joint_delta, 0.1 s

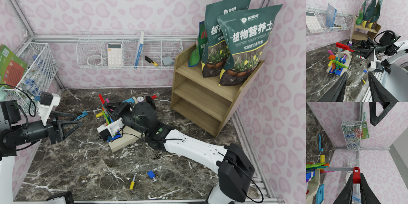R joints 53 91 72 19 -6 -90, 299 123 350, 51 86 -1, 1 1 100, 15. L joints 14 58 85 -73 61 25, 209 205 391, 53 -77 -35, -72 -63 29, 45. Camera -122 -55 879, 64 0 -77, -1 -100 -1

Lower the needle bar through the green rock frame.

R500499500506497501485 L514470468481507551501
